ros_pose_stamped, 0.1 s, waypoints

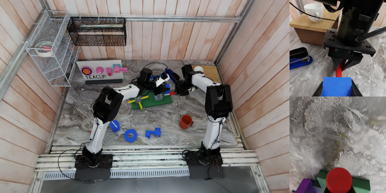R 424 -202 43, 19 27 -94, -96 -17 -24, 17. L 414 -124 125, 16 -92 -36, -98 -17 0, 34. Camera -180 50 950, 54 -3 -84, -3 -100 2
right_pose: {position: {x: 0.4245, y: -0.2022, z: 0.0433}, orientation: {x: -0.766, y: 0.621, z: 0.014, w: 0.167}}
right_gripper: {position: 0.0170}
left_pose: {position: {x: 0.4142, y: -0.1238, z: 0.1252}, orientation: {x: 0.633, y: -0.529, z: 0.432, w: 0.365}}
left_gripper: {position: 0.0339}

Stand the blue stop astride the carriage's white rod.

right_pose: {position: {x: 0.4311, y: -0.2320, z: 0.0441}, orientation: {x: -0.767, y: 0.624, z: -0.007, w: 0.149}}
right_gripper: {position: 0.0000}
left_pose: {position: {x: 0.4137, y: -0.1244, z: 0.1149}, orientation: {x: 0.635, y: -0.528, z: 0.431, w: 0.364}}
left_gripper: {position: 0.0000}
